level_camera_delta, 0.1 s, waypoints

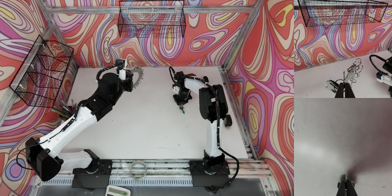R 200 911 564, 1 100 -2, 94 0 34, 2. L -100 573 534, 31 19 93, 95 0 -32, 1. Camera 937, -2 83 56, 100 2 0

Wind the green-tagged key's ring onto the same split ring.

R497503496499500499498 L500500500500500500499
